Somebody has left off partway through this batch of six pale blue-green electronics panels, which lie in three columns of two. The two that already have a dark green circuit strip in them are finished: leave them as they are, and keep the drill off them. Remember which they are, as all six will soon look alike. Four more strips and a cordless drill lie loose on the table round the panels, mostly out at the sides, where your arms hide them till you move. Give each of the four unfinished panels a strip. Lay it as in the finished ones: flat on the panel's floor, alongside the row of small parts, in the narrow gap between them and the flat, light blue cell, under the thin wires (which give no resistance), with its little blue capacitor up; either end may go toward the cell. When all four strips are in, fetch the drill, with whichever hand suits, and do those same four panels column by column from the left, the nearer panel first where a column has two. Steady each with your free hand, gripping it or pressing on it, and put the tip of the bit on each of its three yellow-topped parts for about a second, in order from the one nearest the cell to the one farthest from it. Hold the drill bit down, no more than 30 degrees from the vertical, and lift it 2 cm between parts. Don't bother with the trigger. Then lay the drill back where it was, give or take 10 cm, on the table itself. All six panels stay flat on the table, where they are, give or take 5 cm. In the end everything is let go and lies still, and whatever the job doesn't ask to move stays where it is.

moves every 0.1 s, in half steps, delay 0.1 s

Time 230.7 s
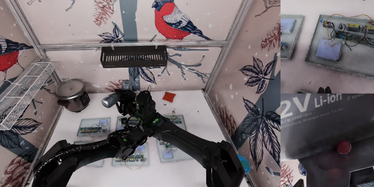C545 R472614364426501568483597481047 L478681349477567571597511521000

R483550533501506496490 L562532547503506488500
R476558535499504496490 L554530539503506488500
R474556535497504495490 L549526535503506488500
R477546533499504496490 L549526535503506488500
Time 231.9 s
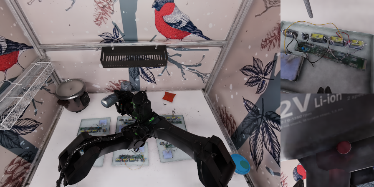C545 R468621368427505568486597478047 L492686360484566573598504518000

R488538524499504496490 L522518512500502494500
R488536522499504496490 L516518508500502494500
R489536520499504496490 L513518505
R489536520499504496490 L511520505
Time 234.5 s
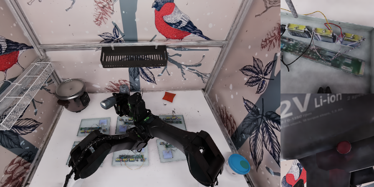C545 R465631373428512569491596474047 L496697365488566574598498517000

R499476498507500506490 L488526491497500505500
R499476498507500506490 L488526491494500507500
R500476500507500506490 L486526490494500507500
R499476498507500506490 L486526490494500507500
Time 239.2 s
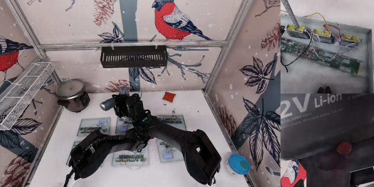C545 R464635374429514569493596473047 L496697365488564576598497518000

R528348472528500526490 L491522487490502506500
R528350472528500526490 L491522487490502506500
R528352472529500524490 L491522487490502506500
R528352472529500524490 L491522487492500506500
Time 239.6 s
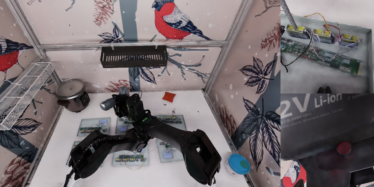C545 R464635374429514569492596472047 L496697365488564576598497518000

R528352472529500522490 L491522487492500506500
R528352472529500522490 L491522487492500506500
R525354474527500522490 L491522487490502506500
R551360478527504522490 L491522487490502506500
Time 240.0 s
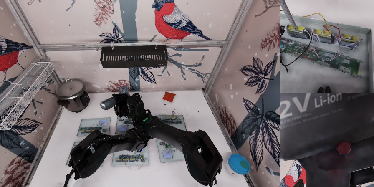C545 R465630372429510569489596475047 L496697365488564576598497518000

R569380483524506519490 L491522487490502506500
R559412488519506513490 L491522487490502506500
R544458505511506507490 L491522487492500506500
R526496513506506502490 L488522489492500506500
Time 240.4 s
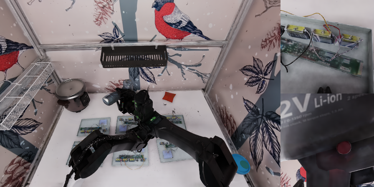C545 R473616370430501571483597481047 L496697365488564576598497518000

R514520510501504498490 L490522489492500506500
R504524507501502496490 L491522487490502506500
R500514508502500499490 L491522487490502506500
R497506510502500499490 L491522487490502506500
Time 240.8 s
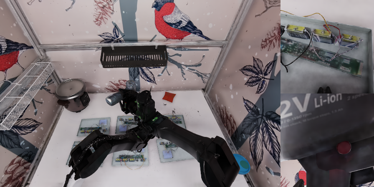C545 R474621370430505572485597479047 L496697365488564576598497518000

R497510512 L491522487490502506500
R496516514501502498490 L491522487492500506500
R495522513 L489522487492500506500
R494528515499500496490 L491522487492500506500
R494526515 L491522487490502506500
R492526514 L491522487490502506500
R492526514 L491522487490502506500
R492526514 L491522487490502506500
R492524514 L491522487492500506500
R492524514 L490522489492500506500
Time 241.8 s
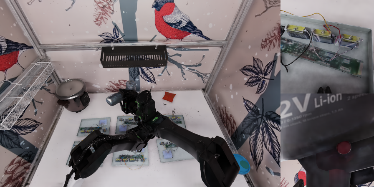C545 R474621371431506572486597478047 L496697365488564576598497518000

R493522513 L490522489492500506500
R494512509 L491522487490502506500
R497496503 L491522487490502506500
R498482499505500503490 L491522487490502506500
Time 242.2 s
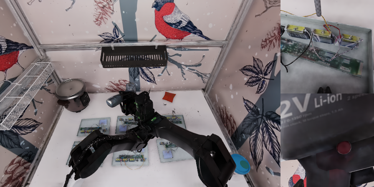C545 R474627372431511572489596475047 L496697365488564576598497518000

R500474500507500506490 L491522487490502506500
R500474500507500506490 L491522487492500506500
R498494508503502503490 L491522487492500506500
R496508514502502501490 L491522487492500506500
R495518517500502500490 L491522487490502506500
R493526519 L491522487490502506500
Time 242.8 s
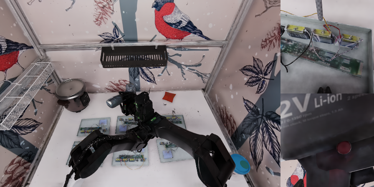C545 R473629373431512571491596475047 L496697365488564576598497518000

R494524517498502499490 L491522487490502506500
R495514513 L491522487490502506500
R496500509 L491522487492502506500
R498496508501502502490 L488522489492500506500
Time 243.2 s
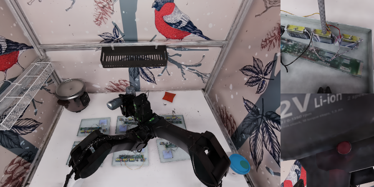C545 R473635374432516571493596472047 L496697365488564576598497518000

R498502506499502502490 L488522489492500506500
R498506506498502499490 L491522487490502506500
R498512506496502499490 L491522487490502506500
R498512506 L491522487490502506500
R498512506 L491522487490500506500
R498512506 L491522487492500506500
R498512506 L491522487492500506500
R499512504 L491522487490502506500
R499512504 L491522487490502506500
R499512502 L491522487490502506500
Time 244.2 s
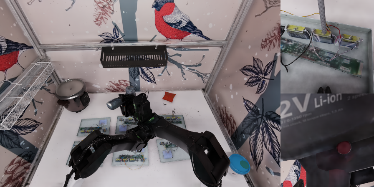C545 R473635375432516571493596472047 L496697365488564576598497518000

R499510502 L491522487490500506500
R499510502 L491522487492500506500
R499508502 L491522487492500506500
R499506502 L491522487490502506500
R500506500500500500490 L491522487490502506500
R506466493507500506490 L491522487490502506500
R512424485515500514490 L491522487490502506500
R519384476524500521490 L491522487490500506500
R527346470530500527490 L491522487492500506500
R525348469530500527490 L491522487492500506500
R525350469530500527490 L491522487490502506500
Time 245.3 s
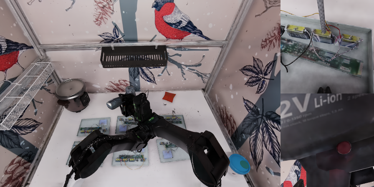C545 R473634375432515571492596472047 L496697365488563576598497518000

R524358471529500524490 L491522487490502506500
R549360471529504524490 L491522487490502506500
R569362473527508522490 L491522487490502506500
R567370474525508521490 L491522487490500506500
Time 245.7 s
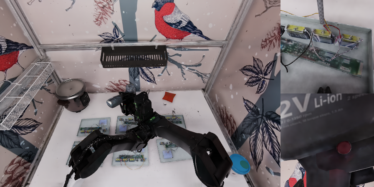C545 R475629374432512572490596475047 L496697365488563576598497518000

R560380474526506519490 L489522487492500506500
R545414479519504513490 L489522487492500506500
R536446480514502510490 L491522487490502506500
R530462481511502507490 L491522487490502506500
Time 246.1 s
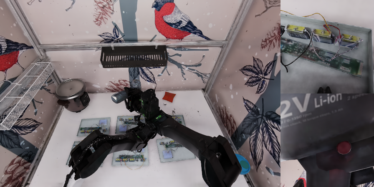C545 R481623375435507575486597478047 L496697365488563576598497518000

R522466481509502506490 L491522487490502506500
R517460482511500507490 L491522487490500506500
R515456483511500507490 L491522487490500506500
R512462485509500506490 L491522487492500506500
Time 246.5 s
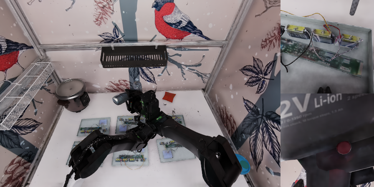C545 R482626375435510575488596476047 L496697365488563576598497518000

R512468487509500506490 L491522487490502508500
R511474488507500504490 L491522487490502506500
R509480488505500503490 L491522487490502506500
R509478488505500503490 L491522487490502506500
R509478488505500503490 L491522487492500506500
R509478488505500503490 L489522487492500506500
R509478488507500504490 L491522487490502506500
R509476488507500504490 L491522487490502506500
R509476490507500504490 L491522487490502506500
R509468490509500506490 L491522487490500506500
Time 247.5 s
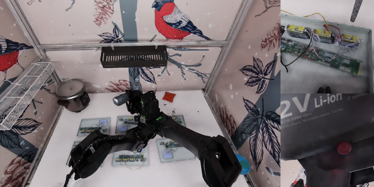C545 R482629375435512575489596475047 L496697365488563576598497518000

R508460492511500507490 L491522487492500506500
R508456492511500507490 L491522487492500506500
R506454493511500507490 L491522487490502506500
R503460497511500507490 L491522487490502506500
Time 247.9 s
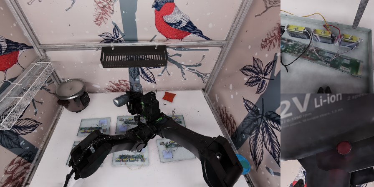C545 R483627374435511575488596476047 L496697365488563576598497518000

R500474500507500504490 L491522487490502506500
R499488504505500503490 L491522487490502506500
R497492505 L491522487490500506500
R497492505 L489522487492500506500
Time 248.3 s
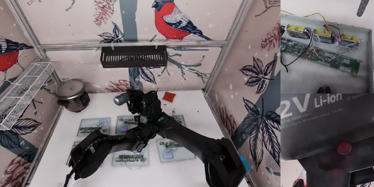C545 R483625373435509576487596477047 L496697365488563576598497518000

R497492505 L491522487492500506500
R495492503 L491522487490502506500
R495512513502500501490 L491522487490502506500
R493528521498502499490 L491522487490502506500
R490536524497502497490 L491522487490502506500
R488546524 L491522487490500506500
R486548523495500497490 L488522489492500506500
R487540519 L491522487492500506500
R489528518498500499490 L491522487490502506500
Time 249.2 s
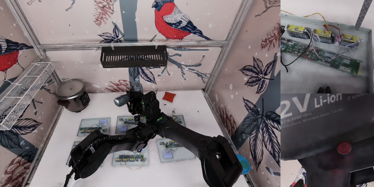C545 R483631375436514575490596474047 L496697365488563576598497518000

R490524514499500498490 L491522487490502506500
R491526512497500497490 L491522487490502506500
R491528510495500497490 L491522487490502506500
R491534510493500494490 L491522487492500506500
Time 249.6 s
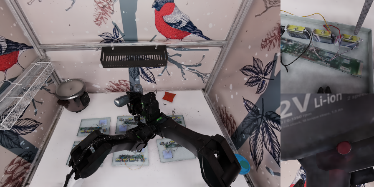C545 R483632376436515575490596473047 L496697365488563576598497518000

R491534510493500494490 L491522487492500506500
R491530510495500497490 L491522487490500506500
R491524510 L491522487490502506500
R491520510 L491522487490502506500
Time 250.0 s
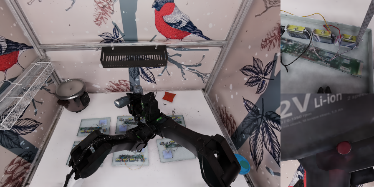C545 R483634376436518575492595471047 L496697365488563576598497518000

R491518510 L491522487490502506500
R491520510 L491522487490500506500
R491516510 L491522487490500506500
R492514508 L491522487490502506500
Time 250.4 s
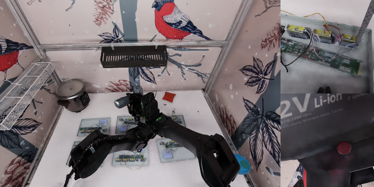C545 R483634376436518575492595470047 L496697365488563576598497518000

R494514507 L491522487490502508500
R495514503 L491522487490502506500
R498512501 L491522487490502506500
R498512501 L491522487490502506500
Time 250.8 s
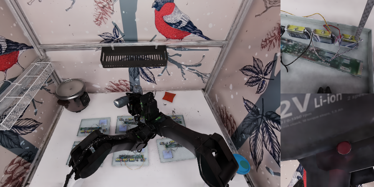C545 R482634377436518575492595471047 L496697365488563577598497518000

R498510501 L491522487490502506500
R498510501 L491522487490502506500
R498508501 L491522487490502506500
R498506501499500502490 L491522487490502506500
R498476501501500502490 L491522487490502506500
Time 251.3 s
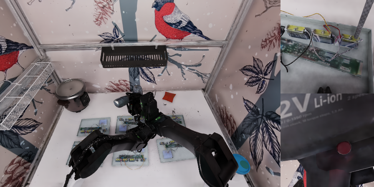C545 R482634377437517575492595471047 L496697366488563577598497518000

R498446501 L491522487490502506500
R498418499503500505490 L491522487490500506500
R503414497505500505490 L491522487490502506500
R506368493512500509490 L493490488490502506500
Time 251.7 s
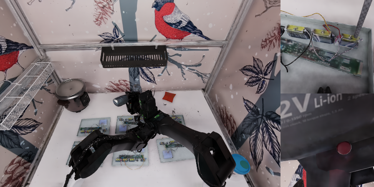C545 R481634379437521575494595468047 L496697366488563577598497518000

R506326491517500513490 L494456490490502506500
R507334489519500513490 L494458490490500506500
R509362488519500513490 L496430493493500502500
R514408485514500510490 L501400498
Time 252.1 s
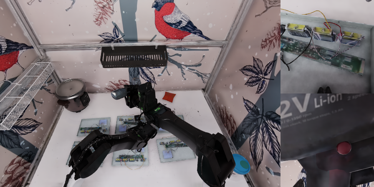C545 R480619380437516576490595472047 L495697364486567573599503517000

R515440481509500506490 L505396503
R515442481509500506490 L512398511511500490500
R513434481511500507490 L518402519516498486500
R515432483513500507490 L521406524521498485500
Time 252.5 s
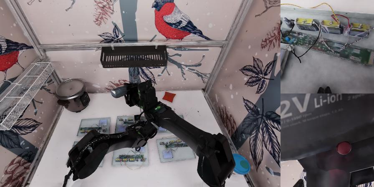C545 R480621380437518575492595470047 L492696361482572567598510516000

R515432483513500507490 L524406527521498483500
R512432485512500509490 L527404530523498481500
R510436486512500509490 L527404530524498479500
R506450491511500507490 L526410527522498481500
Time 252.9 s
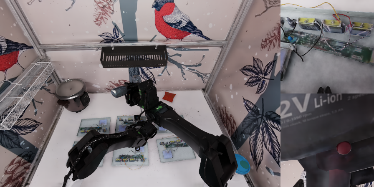C545 R482616378437516576490595472047 L493693361483572568598509516000

R502472501507500504490 L519430522518498486500
R520492487507502504490 L511460515512498493500
R541506469505504503490 L501492504
R561510450507504504490 L496508499
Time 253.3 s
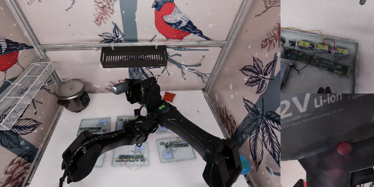C545 R484611375436513576488596475047 L496683365488567573599500517000

R552504460509504504490 L497510497
R554494467513506507490 L517510473499506502500
R554492467516506508490 L537510452499514502500
R563504456514506508490 L553510433498520501500
